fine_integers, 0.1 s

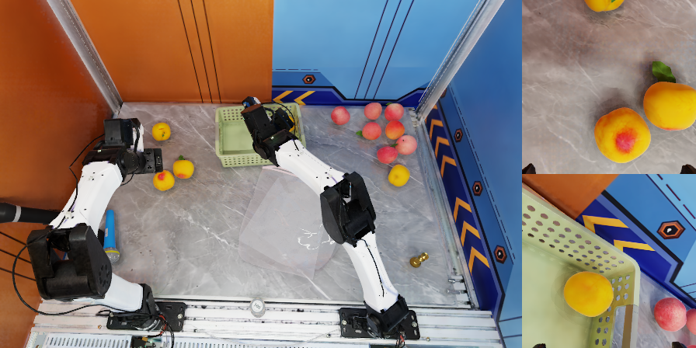R 556 -27 156, 85 -18 -50, 23 -73 65, 71. L 395 350 155, 54 6 -84, 12 -99 0, 82. Camera -99 -11 933, 51 3 -86, 3 -100 -1
55572,-2737,15648,22384,7350,11802,7079,39476,34981,15482,-29768,-1800,-8775,8201

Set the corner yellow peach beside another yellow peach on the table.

55478,-1754,15029,21910,7889,11795,7180,39479,34984,15471,-29777,-1803,-8744,8232
